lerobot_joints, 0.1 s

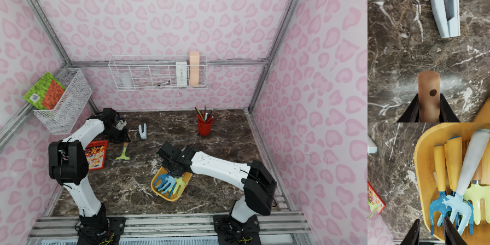R joints 58 88 67 -43 8 95, 214 -6 137, 35 31 -88, -54 -70 -47, 33. L joints -1 108 85 -55 15 -4, 401 255 101, 21 -27 -94, 0 -96 28, 22. Camera -152 -79 873, 66 0 -75, -2 -100 -2
{"right_j1.pos": 58.2, "right_j2.pos": 87.6, "right_j3.pos": 67.4, "right_j4.pos": -42.8, "right_j5.pos": 7.6, "right_j6.pos": 94.9, "right_grip.pos": 35, "left_j1.pos": -1.1, "left_j2.pos": 107.7, "left_j3.pos": 85.5, "left_j4.pos": -54.9, "left_j5.pos": 15.1, "left_j6.pos": -4.4, "left_grip.pos": 22}

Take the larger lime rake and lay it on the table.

{"right_j1.pos": 60.4, "right_j2.pos": 92.4, "right_j3.pos": 71.1, "right_j4.pos": -56.4, "right_j5.pos": 12.5, "right_j6.pos": 104.0, "right_grip.pos": 34, "left_j1.pos": -0.9, "left_j2.pos": 110.6, "left_j3.pos": 83.6, "left_j4.pos": -54.6, "left_j5.pos": 1.8, "left_j6.pos": -1.5, "left_grip.pos": 0}
